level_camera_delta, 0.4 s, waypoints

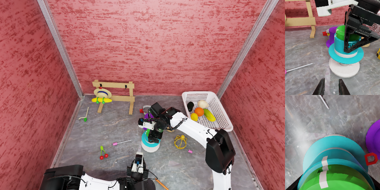R 68 774 418, -32 95 7, 29 3 96, 77. L 0 758 283, 14 21 97, 99 1 -15, 17. Camera 888, 1 72 69, 100 -2 0

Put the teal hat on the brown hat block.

R501507501501500500487 L500500500500500500499
